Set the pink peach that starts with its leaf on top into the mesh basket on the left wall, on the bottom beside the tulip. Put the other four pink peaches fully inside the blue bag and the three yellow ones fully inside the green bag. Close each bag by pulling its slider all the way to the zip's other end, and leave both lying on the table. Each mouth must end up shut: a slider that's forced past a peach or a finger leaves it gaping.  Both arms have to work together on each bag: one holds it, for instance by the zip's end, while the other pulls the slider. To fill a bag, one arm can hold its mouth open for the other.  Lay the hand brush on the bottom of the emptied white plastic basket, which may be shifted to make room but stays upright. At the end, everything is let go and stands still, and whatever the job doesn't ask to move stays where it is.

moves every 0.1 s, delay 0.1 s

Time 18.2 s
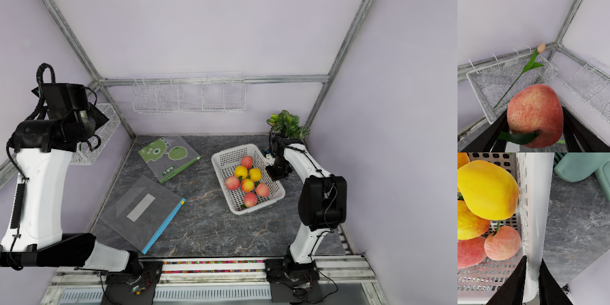C550 R556674350501600501593499536019 L383584356437542566564479574066

R499500499 L500502500
L501506502
L501507502
R499500502 L501506502
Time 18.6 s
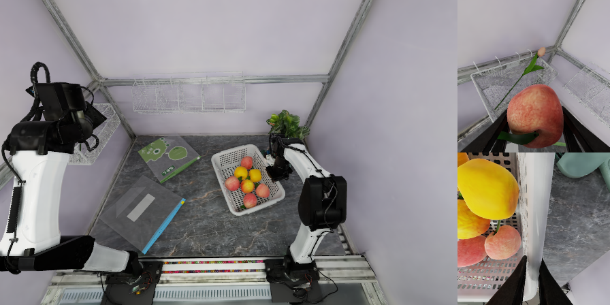C550 R556674349501600499593500536019 L383583355437541566563478574066

R499500502 L501504502
R499500502 L501503501
R499500502 L501503502
R499500502 L501503501
R499500502 L501503501
R499500502500500500538 L496506503497500498500
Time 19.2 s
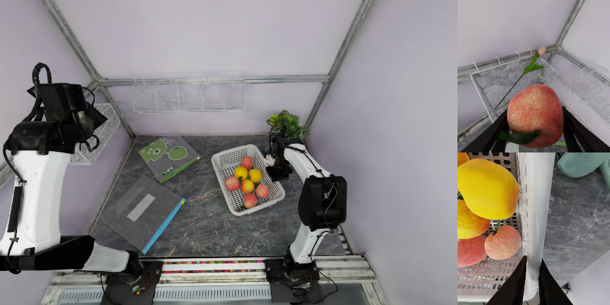C550 R556674349501600499593500536019 L383584355437542566563478574066

R499500502501500500538 L491509504495499497500
R500500504501500500521 L486509506495498495500
R500500506 L482507504495497495500
R500500506 L482505502496496495500
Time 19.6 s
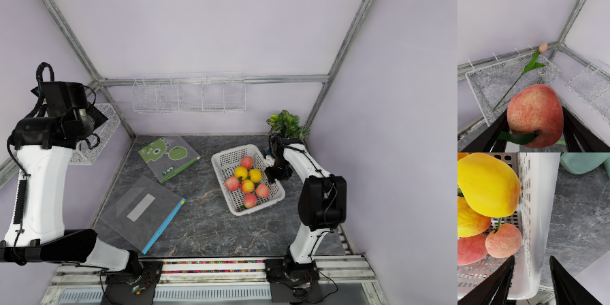C550 R556674348501600498593500536056 L380586358437546563561480576066

R500500506 L483504501497497495500
R500500506 L483506501496497494500
R500499506 L482507501496496494500
R501480499499500500500 L483507501496496494500
